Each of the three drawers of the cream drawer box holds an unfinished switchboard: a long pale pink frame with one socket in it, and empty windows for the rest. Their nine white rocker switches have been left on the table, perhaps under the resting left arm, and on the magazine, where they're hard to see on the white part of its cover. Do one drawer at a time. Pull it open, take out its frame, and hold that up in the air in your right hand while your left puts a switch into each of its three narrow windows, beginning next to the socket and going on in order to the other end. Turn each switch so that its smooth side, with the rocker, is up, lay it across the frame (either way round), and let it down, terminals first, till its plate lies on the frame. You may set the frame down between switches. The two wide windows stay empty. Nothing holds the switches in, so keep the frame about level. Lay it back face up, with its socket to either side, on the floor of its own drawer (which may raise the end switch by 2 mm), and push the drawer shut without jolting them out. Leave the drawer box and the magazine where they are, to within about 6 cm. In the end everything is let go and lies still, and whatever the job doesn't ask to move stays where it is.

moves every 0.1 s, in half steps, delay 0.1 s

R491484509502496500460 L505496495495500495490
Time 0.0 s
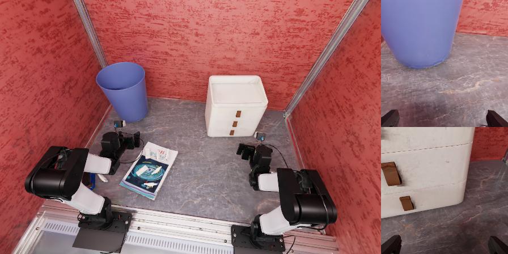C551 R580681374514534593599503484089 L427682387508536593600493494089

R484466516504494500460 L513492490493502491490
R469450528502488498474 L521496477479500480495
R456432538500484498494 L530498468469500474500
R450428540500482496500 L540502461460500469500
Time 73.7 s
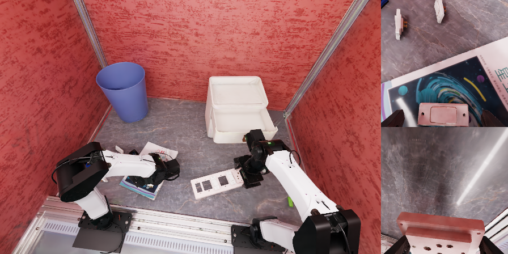C551 R556677326484598505527510404069 L446695343449571549569500572079

L498514504
L498508502
L500506500
L500504500
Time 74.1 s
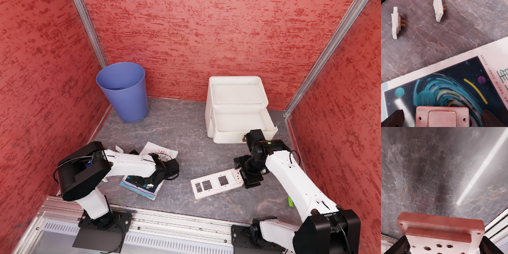C551 R556677326484598505527510404069 L446697344450571549569500572079

L498504500
hold
hold
hold
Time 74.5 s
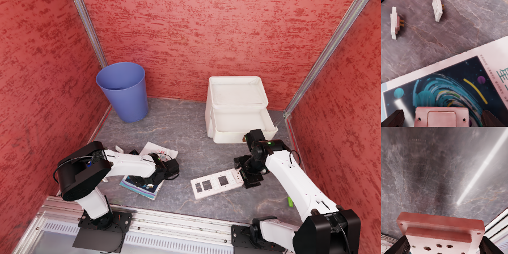C551 R556677326484598505527510404069 L446697344450571549570500571079

hold
hold
hold
L500500498500500500460
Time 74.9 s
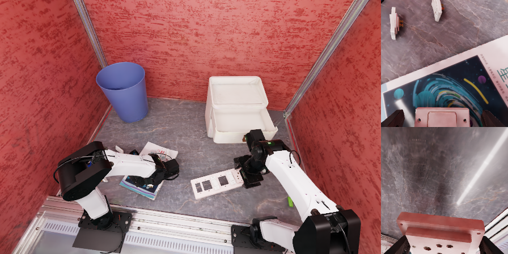C551 R556677326484598505527510404069 L446697344450571549570501571079

L500500498500500500460
L500500500500500500460
L500500500500500500460
L502500500500500500460
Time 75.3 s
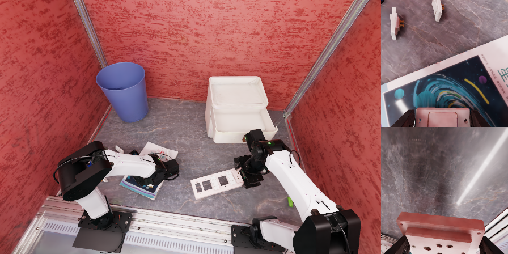C551 R556677326484598505527510404069 L446697344450571549570501571056

L500500500500500500460
L504482502498504496490
L508466503497508494490
L516448498489520493490
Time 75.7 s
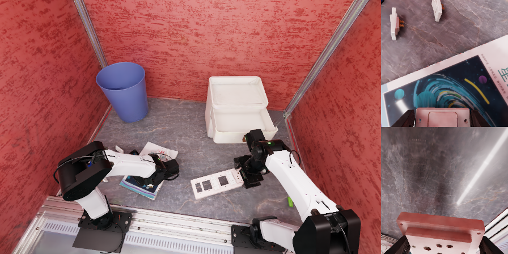C551 R556677326484598505527510404069 L446697344450571549571502570056

L525434491483528494490
L536438480477538495490
L543448471473544495490
L546460462471550497490
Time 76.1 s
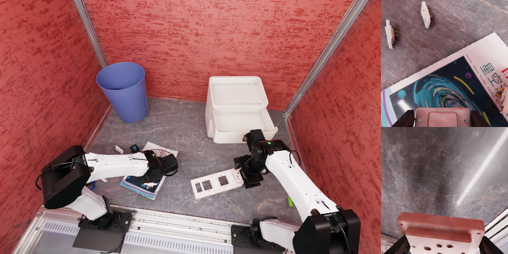C551 R556677326484598505527510404069 L449688343460576552581503559056

L550462460469552498490
L554462461473554495490
L558460463475554493490
L560458463479556490490
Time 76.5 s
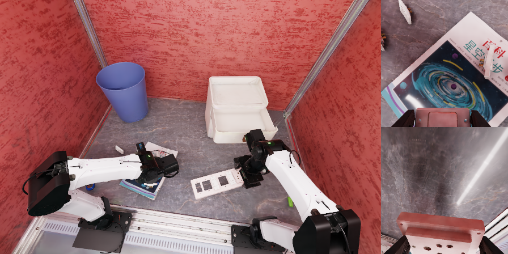C551 R556677326484598505527510404069 L456683339472581551593509536056

L562456462480556488490
L562456462482558486490
L564456462484558486490
L564456464486558486490
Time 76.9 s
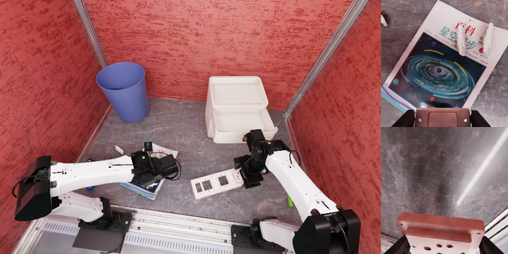C551 R556677326484598505527510404069 L463678334488586550599508510056

L568454464488560485490
L568452464490560483490
L570450463492560481490
L572448465495560478490
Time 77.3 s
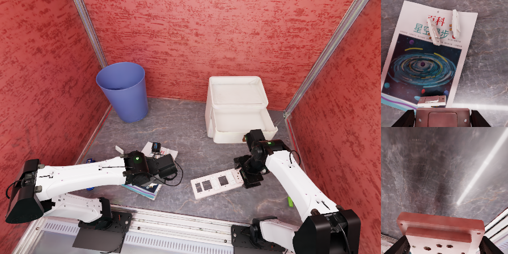C551 R556677326484598505527510404069 L469674330502589546598506483056

L574446465497562478490
L576444465499562476490
L579442466501562474490
L579440466503560473490
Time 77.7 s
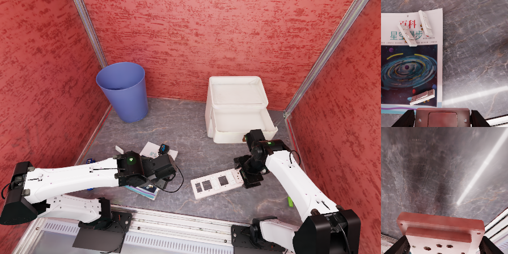C551 R556677326484598505527510404069 L475670325516589542590503457056

L581438466505560471490
L581436466506558469490
L583432468508556467490
L589428471512556462490
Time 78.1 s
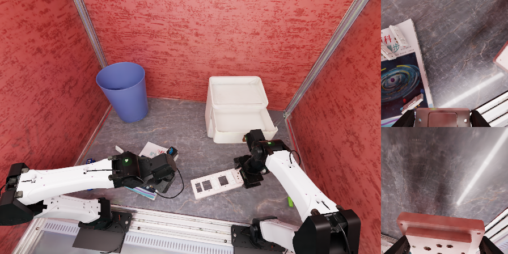C551 R556677326484598505527510404069 L482666322530588537577500436056

L598424474513556458490
L608424477517556454490
L612426476518556451490
L608444477517552456490
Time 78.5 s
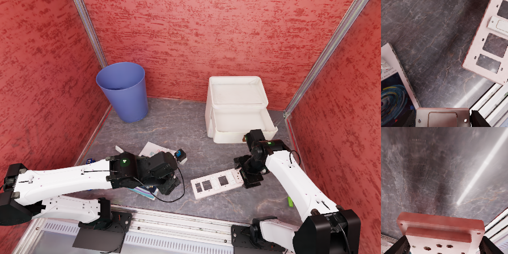C551 R556677326484598505527510404069 L492662320547582533560497420056

L598462476514548462490
L582484476509542473490
L570494475505536477490
L562492478506532479490
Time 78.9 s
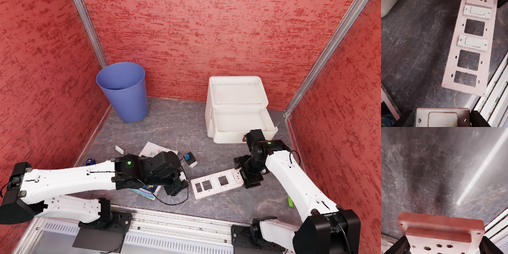C551 R556677326484598505527510404069 L500663318557577527546497411056

L558488481506528479490
L552478484503522477490
L551474486503520477490
L548474484503520477490
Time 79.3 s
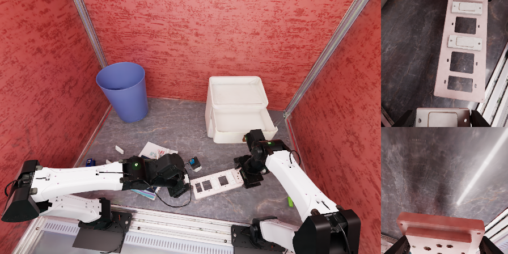C551 R556677326484598505527510404069 L503666318559577524539499408056

L549476486503518477490
L545480487504518479490
L544480485504518479490
L542480485504518479490
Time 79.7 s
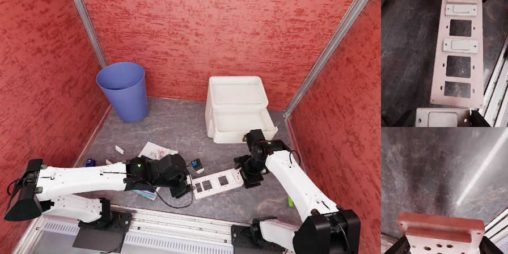C551 R556677326484598505527510404069 L506668318561576523535501406056

L541478485502516480490
L537474486500514482490
L535468486500512482490
L533466486500512480490
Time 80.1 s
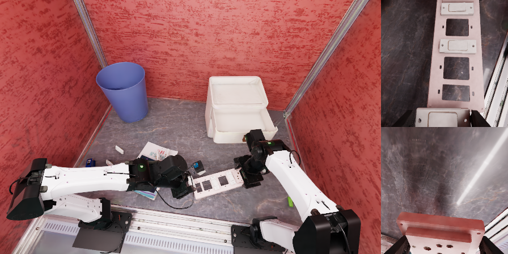C551 R556677326484598505527510404069 L507670317562576522532501405056

L533464488500510480490
L533464488500510480490
L527468489500508482490
L521474491500506486490
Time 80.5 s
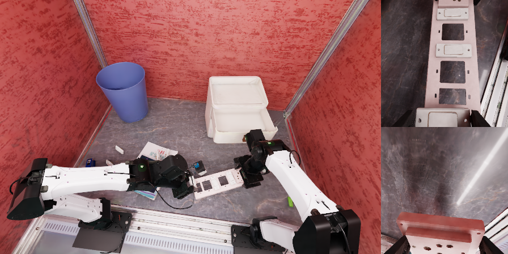C551 R556677326484598505527510404069 L509668317565573520529500404056

L513480494501504490490
L508486497501502494490
L502490500
L500492500
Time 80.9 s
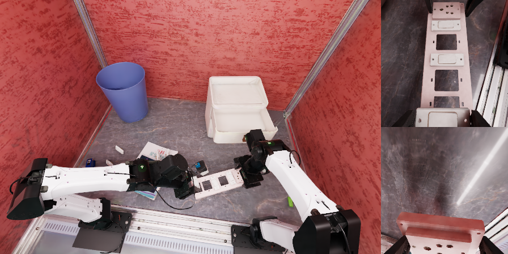C551 R556677326484598505527510404069 L511666316569570518527498404056

L498494500
L498494500
hold
hold
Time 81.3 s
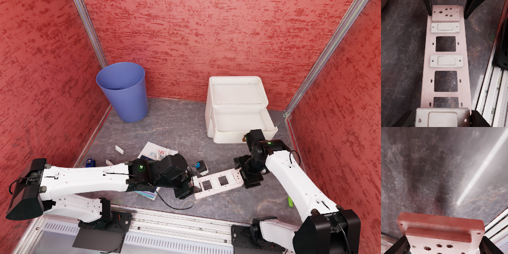C551 R556677326484598505527510404069 L511665316569570519527498404056

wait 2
L502510502
L506518499
L510524499500500498490
L514532498
L514544500
L512550499500500502490
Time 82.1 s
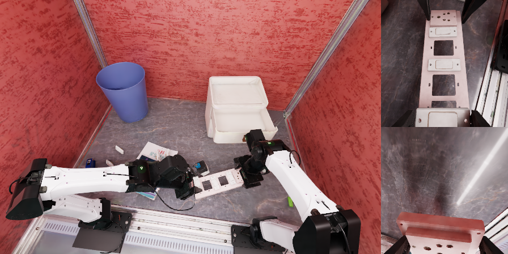C551 R556677326484598505527510404069 L513666315571568518526498403056

L508544501
L504536502
L502528504
L500530504
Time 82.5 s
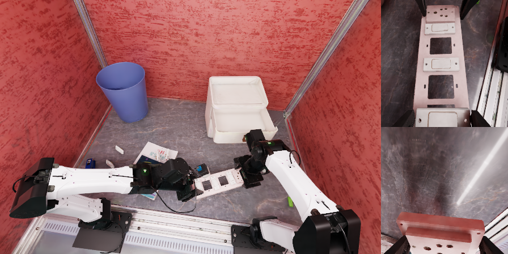C551 R556677326484598505527510404069 L514668315572567518525499403056

L498534504
L498538504499496506490
L498538504499496506490
L498538504499496506490
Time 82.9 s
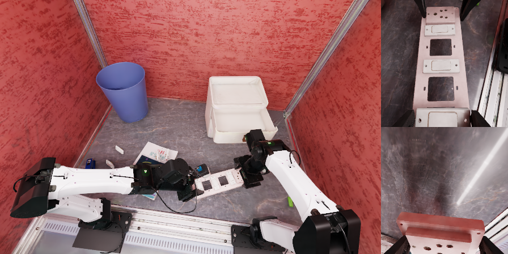C551 R556677326484598505527510404069 L514669315572567518526499403056

L498540502499498506490
L498540502498498504490
L496540502
L496536502
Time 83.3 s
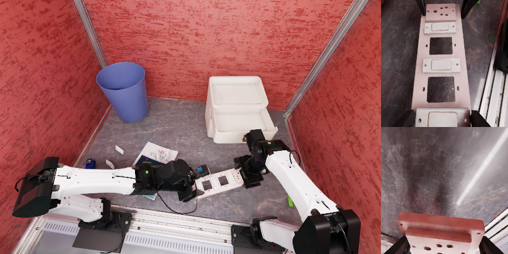C551 R556677326484598505527510404069 L514671315572567518526499403056

L498530502
L498528502498498504490
L496528502499498506490
L496528502497498506490
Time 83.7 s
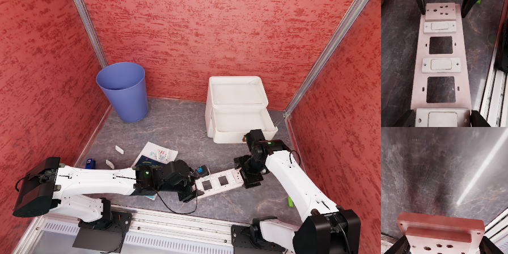C551 R556677326484598505527510404069 L515672315573566519526499403056

L496530502497498506490
L494526503499498506490
L494516501
L498504502
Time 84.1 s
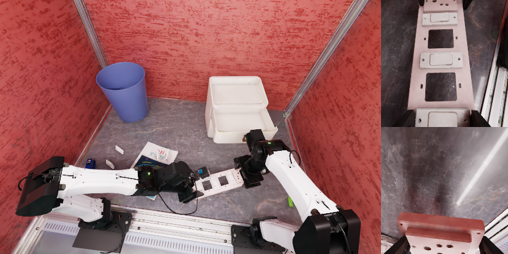C551 R556677326484599505527510404069 L514675315570569518526499403056

hold
hold
L500498502500498500514
L500496502500498500514
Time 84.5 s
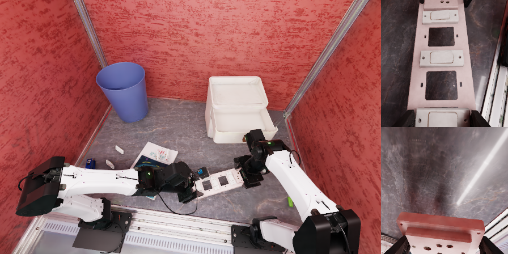C551 R556677326484599505527510404069 L514675315570569519526499403057

L500496500500498500513
hold
hold
hold
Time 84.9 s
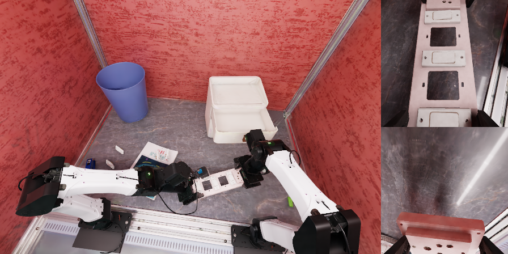C551 R556677326484599505527510404069 L514675315570569519527499404069

L491482495500498502500
L481466494502494502500
L457450493503488510510
L435436496504482516510
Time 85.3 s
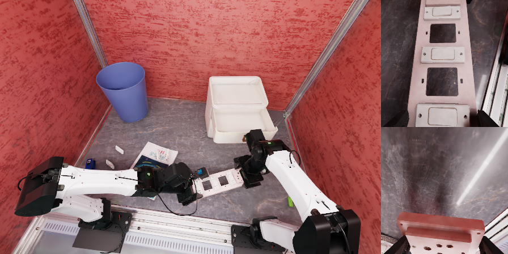C551 R556677326484599505527510404069 L512673314568570521529500404073

L429444498504482518506
L414464506503480526500
L399486512502478532500
L391490515500476536500
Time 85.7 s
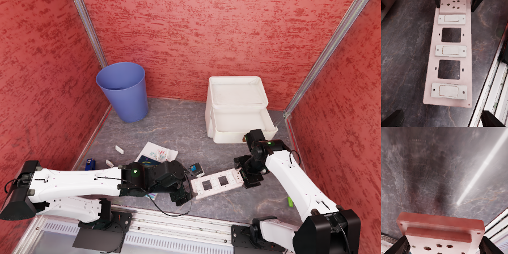C551 R556677326484599505527510404069 L503664314561574528537505407079

L393500529502478534500
L396512543502480532500
L398526553502480532500
L422524540503488526500
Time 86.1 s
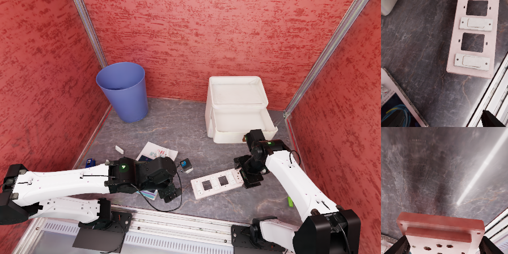C551 R556677326484599505527510404069 L490664320547581534546510412079

L426526535501492526500
L422532538499494528500
L409538545498492531500
L427532529497498525500
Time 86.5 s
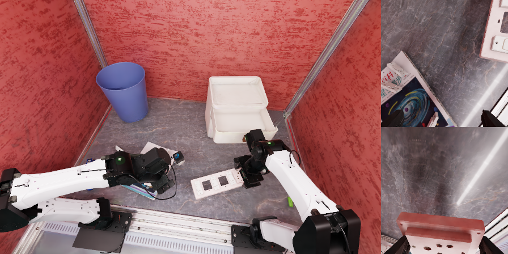C551 R556677326484599505527510404069 L480667328536585538552516416079

R503490506 L428530523495500523500
R506480513504502502490 L428530525492500521500
R507470521506502501490 L416534536491496523500
R506474517 L434530522490500519500
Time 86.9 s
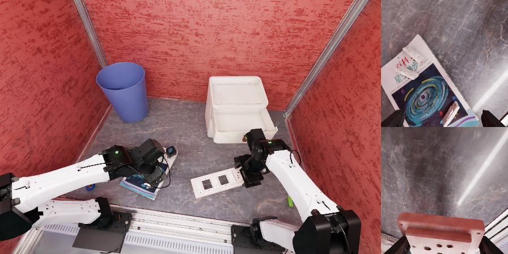C551 R557675328483598508526512404069 L470670335526588539555520419079

R510464515 L436532518488500520500
R514456512498502500490 L434536520484500518500
R518444516 L421542530480496521500
R513456508 L438538518484498518500
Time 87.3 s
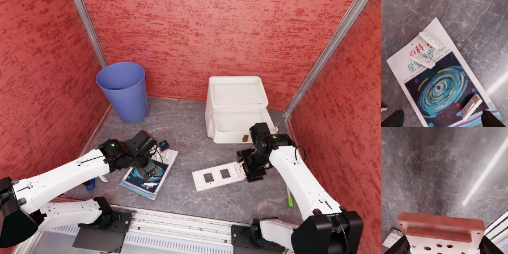C551 R559668332484598512523516404069 L460673342517591537558521422079

R513454505496500500490 L441536515482500514500
R515448504 L440534517481498512500
R520432512496502500490 L425538529477492513500
R515446508 L444528517481496510500
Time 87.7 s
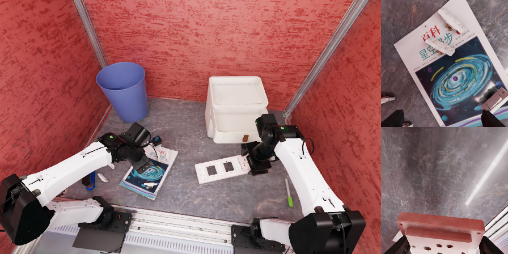C551 R561658336484598514521517404069 L449678348508594532562520424079

R513450508496500502490 L450522518483498506500
R515450510496500502490 L449516526482496502500
R519438524498502502490 L436520538480490502500
R512452519 L453516524484494502500
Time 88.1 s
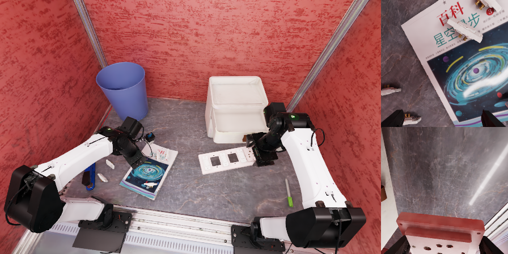C551 R565649340485597517518519404069 L440682354503597525567517428079

R513458525502500504490 L458516519484496500500
R518462534502500504490 L456516521484494498500
R525454553508502503490 L445520531481488496500
R520462548508500503490 L452518522484490498500
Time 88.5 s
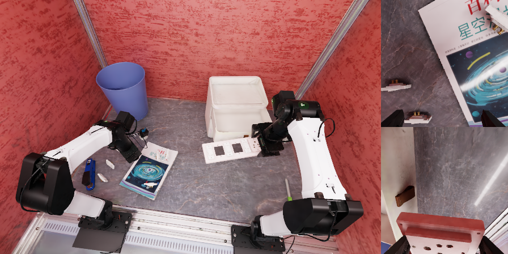C551 R568641346485597521515524404069 L432685360500598519572513432079

R522474552508500503490 L460516517483492496500
R527480555507502505490 L462514519483494496500
R532482565507502505490 L458514521483492496500
R533490573509502505490 L454518518481492496500
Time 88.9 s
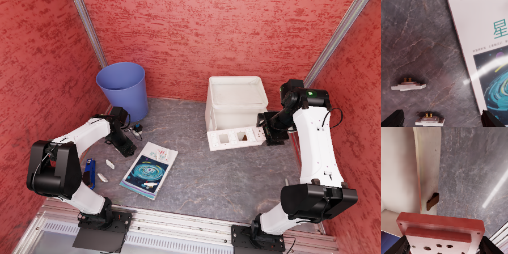C551 R573636355485595526512528405069 L424688366499599514577510437079

R533498575511502505490 L455520513479494496500
R530502569510502503490 L461518511481496496500
R528504567510500503490 L466516506481496496500
R524502562510500503490 L472512499483498494500
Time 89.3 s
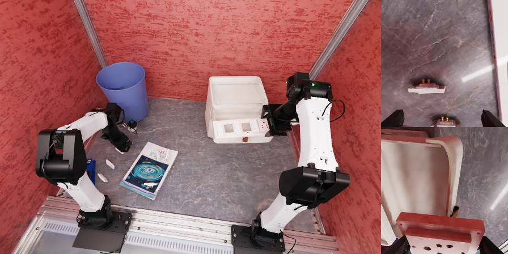C551 R579637365485594529508531405069 L417691372498600509580508440079

R521500556510500503490 L475510497483498494500
R518500548510498503490 L477512495483498494500
R515500544510498503490 L479512494483498494500
R510500533508498503490 L488510487485500494500
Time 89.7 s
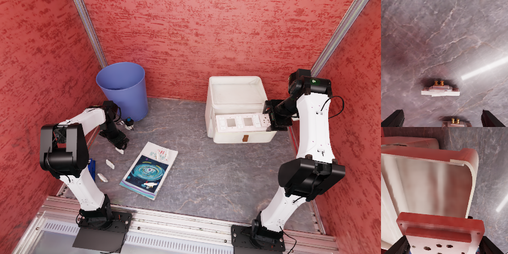C551 R582637371485593532507534406069 L413692375497600506581506442079

R508500533508498501490 L488508485485500494500
R508500531508498501490 L490506485485500494500
R510500533508498501490 L489508489485498494500
R510502535508498503490 L492508485487498493500
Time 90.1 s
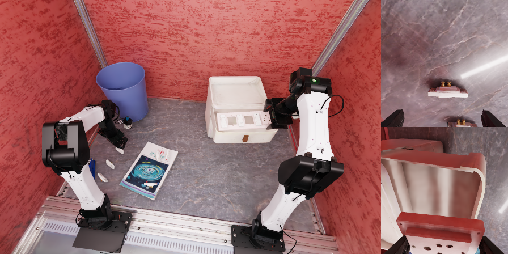C551 R583637373485593534506535407069 L410693377497600504582505443079

R512502535506498503490 L498506480487500493500
R510502535506498501490 L501504476487502493500
R508500529506498501490 L503504477487502493500
R504502520 L503504477489500493500
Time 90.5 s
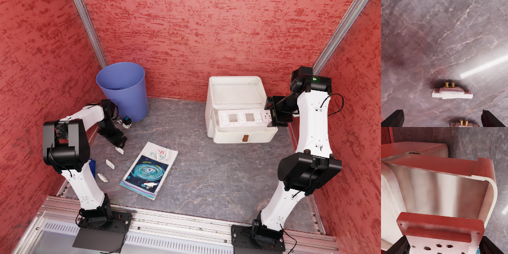C551 R584637376485592535505537407069 L410693377497600504582504443079

R502500516 L504504479489500495500
R502500516 L502504482491500495500
R502500516 L502504486494500497500
R502502514 L501502492
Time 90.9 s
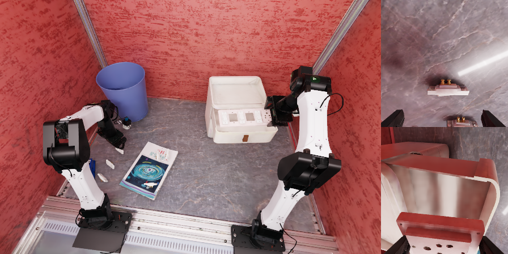C551 R584637377485592536505537407069 L410693375499600500582500443079

R504502514
R503502510
R501500506
hold
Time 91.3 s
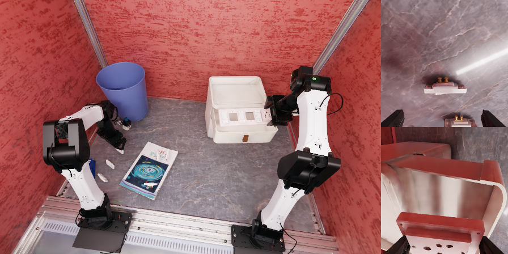C551 R585638378484592537506538408069 L410693374500600499582499443079

hold
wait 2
R498514504496500500490 L500514500
R501530510492502499490 L500526498
R500546518488502499490 L500538496
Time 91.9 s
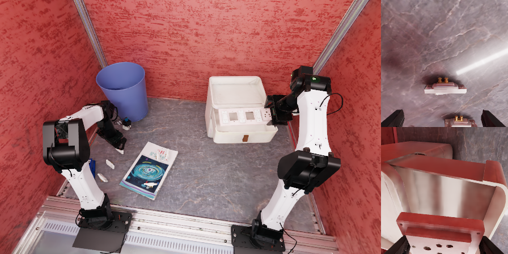C551 R585638379484592537506538408069 L410694374500600499582500443079

R503560522484502500490 L499544494
R505568522482504498490 L500540498500498500500
R502566520481504496490 L498534500
R502560516483504496490 L498528502
